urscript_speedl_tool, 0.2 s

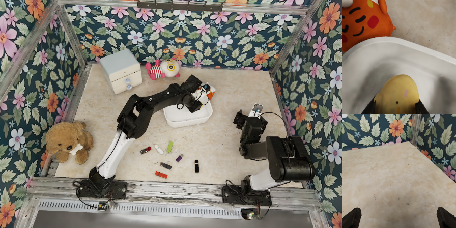R 404 846 537, 36 30 88, 93 -1 -37, 92. L 153 896 624, 46 84 29, 53 0 -85, 40. Camera 944, 2 84 54, 100 -2 0

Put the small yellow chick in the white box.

speedl(in_tool([0.000, 0.000, 0.000, 0.00, 0.00, 0.00]), a=5) # right
rq_move(0) # right
speedl(in_tool([-0.020, 0.001, 0.024, -0.01, -0.01, -0.03]), a=5) # left
rq_move(176) # left
